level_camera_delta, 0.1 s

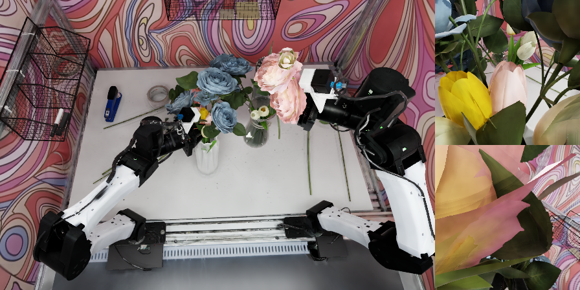R 121 439 346, -92 6 39, 36 -30 88, 7. L -32 702 415, 85 20 49, 50 -6 -86, 9. Camera 964, 0 89 46, 100 0 0

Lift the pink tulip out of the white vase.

R496531503498502490493 L500500500500500500499
